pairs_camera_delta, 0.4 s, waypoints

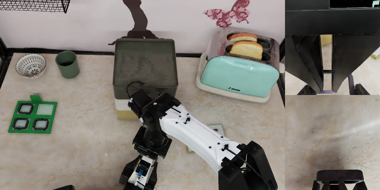R 15 188 811, -17 66 73, 90 40 -15, 13. L 14 208 811, 40 -63 66, 90 42 -15, 49. Camera 867, 2 -54 -84

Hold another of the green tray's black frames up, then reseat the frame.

R: position x=+5 y=+8 z=+1 rotation rx=-2.4 ry=-1.1 rz=+1.7 grip=-13 | L: position x=-1 y=+2 z=+2 rotation rx=-0.3 ry=-0.8 rz=+0.5 grip=-15
